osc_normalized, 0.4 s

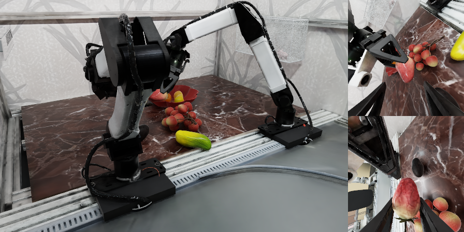R 224 85 146, -48 65 -59, 71 -11 -69, 47. L 211 151 160, 31 -87 -39, -70 7 -71, 74. Camera -539 472 445, 79 -45 -41, -50 -87 0

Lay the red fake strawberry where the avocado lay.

[0.000, 0.000, 0.000, 0.000, 0.000, 0.000, 0.11, 0.048, -0.138, -0.042, -0.001, -0.007, -0.004, -0.57]
